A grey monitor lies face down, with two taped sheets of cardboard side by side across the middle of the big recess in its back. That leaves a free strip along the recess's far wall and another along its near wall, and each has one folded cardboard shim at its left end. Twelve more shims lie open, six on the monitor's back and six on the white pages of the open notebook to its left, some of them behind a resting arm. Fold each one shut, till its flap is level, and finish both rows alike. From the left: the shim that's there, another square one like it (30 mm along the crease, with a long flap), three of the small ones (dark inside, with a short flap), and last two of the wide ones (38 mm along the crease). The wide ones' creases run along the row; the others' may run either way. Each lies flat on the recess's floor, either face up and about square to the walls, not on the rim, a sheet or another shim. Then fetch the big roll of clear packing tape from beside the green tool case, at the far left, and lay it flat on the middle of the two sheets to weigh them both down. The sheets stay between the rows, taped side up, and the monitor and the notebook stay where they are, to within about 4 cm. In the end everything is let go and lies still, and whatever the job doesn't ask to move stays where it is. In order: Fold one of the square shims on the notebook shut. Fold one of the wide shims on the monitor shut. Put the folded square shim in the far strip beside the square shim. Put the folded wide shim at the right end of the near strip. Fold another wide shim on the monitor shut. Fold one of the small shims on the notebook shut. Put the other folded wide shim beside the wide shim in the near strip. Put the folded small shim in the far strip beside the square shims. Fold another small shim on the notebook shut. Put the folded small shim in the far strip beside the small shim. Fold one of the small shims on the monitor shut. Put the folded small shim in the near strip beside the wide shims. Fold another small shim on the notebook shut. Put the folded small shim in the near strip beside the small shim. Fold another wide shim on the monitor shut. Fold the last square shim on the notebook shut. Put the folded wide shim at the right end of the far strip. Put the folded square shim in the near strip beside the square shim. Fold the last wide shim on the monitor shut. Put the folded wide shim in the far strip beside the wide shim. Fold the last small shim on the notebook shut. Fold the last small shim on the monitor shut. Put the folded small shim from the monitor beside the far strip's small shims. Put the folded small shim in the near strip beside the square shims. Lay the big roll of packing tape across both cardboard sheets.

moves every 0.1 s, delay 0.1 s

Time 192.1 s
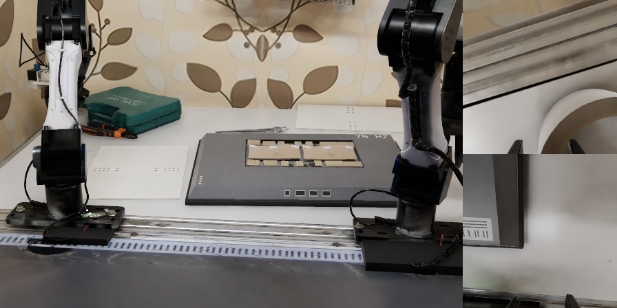C521 R600612519502600499600498503029 L391627629461591515539501592031

L499497501
L499497501
L499497501
L500497501
L500497501
L500497501
L500497501
L500497501
L500497501
L499497501
L499497501
L500497500
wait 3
L500499500500500500470
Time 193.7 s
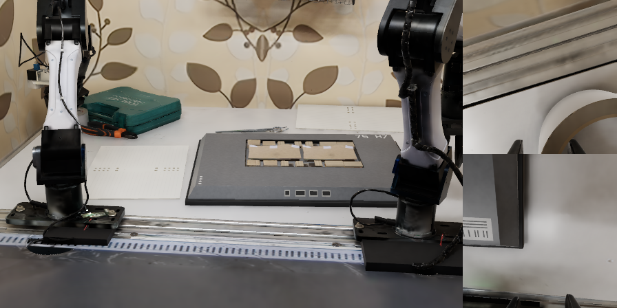C521 R600612519502600499600498503029 L391627629461591516539501592031

L500499500501500500470
L500499500501500500487
L500499500500500500487
L500499500500500500487
L500489500
L500479500
L500469500
